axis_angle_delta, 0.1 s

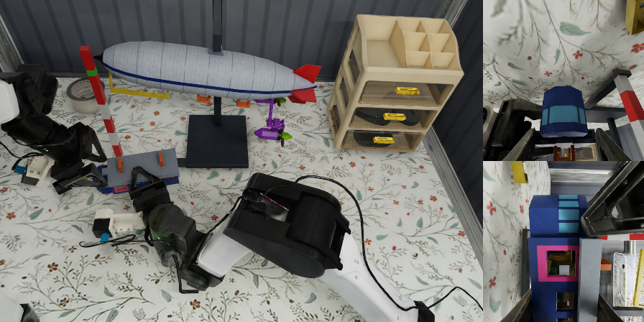R 323 162 80, 89 46 -2, 1 2 100, 48. L 329 237 106, 10 -46 -88, 98 20 1, 58. Camera -122 2 696, 63 -6 -78, -4 -100 5

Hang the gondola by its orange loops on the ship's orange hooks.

right position: 0.1 0.3 0.9; rotation: 0.83 -0.56 0.01 1.8; gripper: 3.7
left position: -0.1 0.6 0.2; rotation: 0.87 0.48 0.05 1.1; gripper: 5.8
